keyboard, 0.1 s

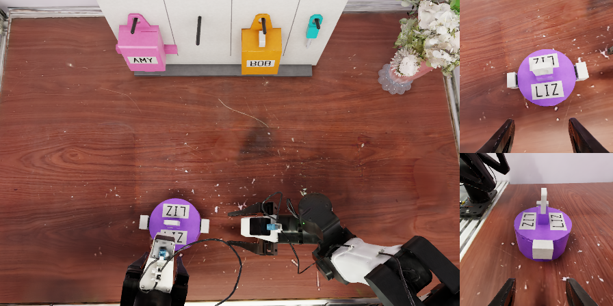R 14 792 36, -97 25 2, 3 1 100, 49. L -121 721 -28, -2 77 64, 98 15 -16, 55. Camera 859, 1 97 24, 100 -1 0

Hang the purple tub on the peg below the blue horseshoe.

L> f7 w2
